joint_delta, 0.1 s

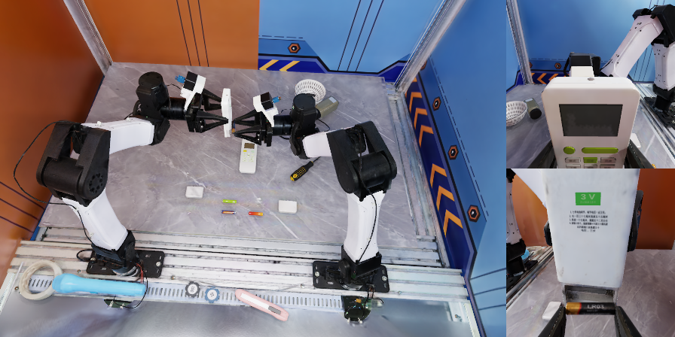R joints 23 119 62 57 -74 3, 352 20 183, -12 99 0, 99 12 -3, 42. L joints -13 102 57 46 78 -3, 350 58 245, -1 -100 0, -100 1 4, 54. Camera -162 -40 842, 50 2 -86, 6 -100 1

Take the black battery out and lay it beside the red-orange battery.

R492482498486478500497 L503499500501493502458
